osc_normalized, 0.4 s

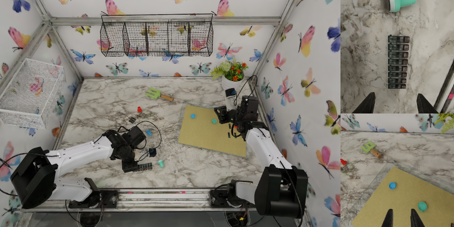R 356 -256 186, 74 40 -54, 35 -92 -20, 22. L 140 133 61, 1 -14 -99, -98 -19 2, 55. Camera -142 -29 878, 57 0 -82, 0 -100 0

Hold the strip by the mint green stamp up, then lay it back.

[0.001, 0.005, -0.003, -0.003, 0.000, 0.008, 0.52, 0.009, 0.000, 0.000, -0.003, -0.004, 0.007, -0.20]
